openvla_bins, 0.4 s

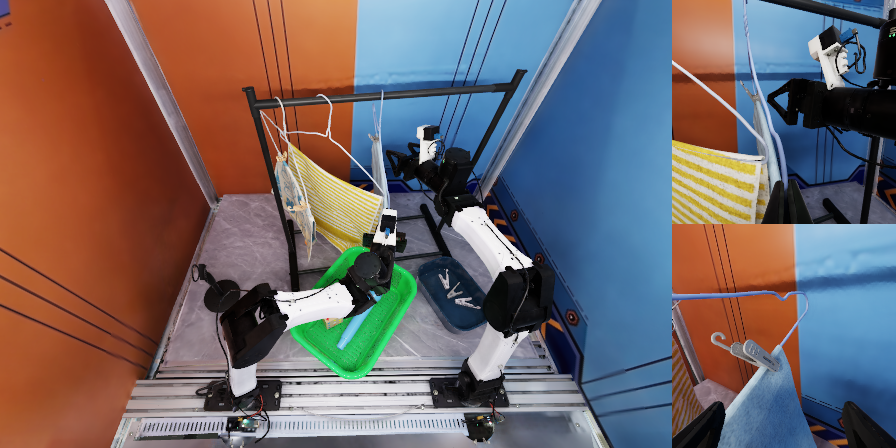R 186 -211 793, -54 -67 51, 84 -36 41, 80. L 132 -27 700, 20 -90 39, 98 15 -15, 4. Camera 877, 0 -64 -77

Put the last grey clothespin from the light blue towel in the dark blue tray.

120 124 132 123 144 130 220 128 128 128 128 128 128 0
